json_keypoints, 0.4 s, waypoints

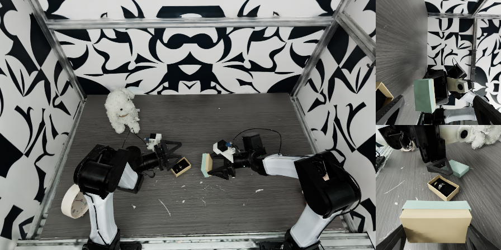R 302 -50 79, 6 91 -40, 98 -13 -15, 75. L 344 81 110, 37 -93 -2, 2 -1 100, 90. Camera -104 56 876, 60 -1 -80, -1 -100 1
{"right": {"points": [294.8, -159.8, 127.3, 255.3, -44.0, 86.2, 348.4, -56.1, 72.3]}, "left": {"points": [299.8, 191.9, 112.0, 345.3, 79.8, 164.8, 343.5, 81.2, 55.0]}}

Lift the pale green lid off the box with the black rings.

{"right": {"points": [294.3, -151.2, 123.8, 252.0, -30.7, 108.9, 344.5, -34.3, 105.2]}, "left": {"points": [294.4, 183.0, 111.7, 313.4, 63.9, 165.6, 311.4, 64.8, 55.0]}}
